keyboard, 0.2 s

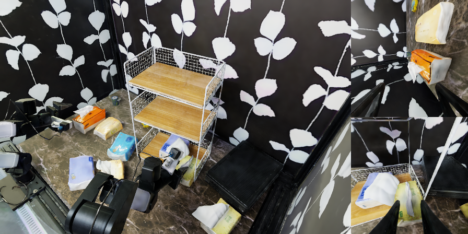R 24 685 513, 63 30 71, 74 3 -67, 42. L -524 653 793, 55 37 75, -22 93 -30, 95. Camera 800, 0 64 77, 100 0 0

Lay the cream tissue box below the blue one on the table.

R> d3 s2 k3 q7 j2 z41
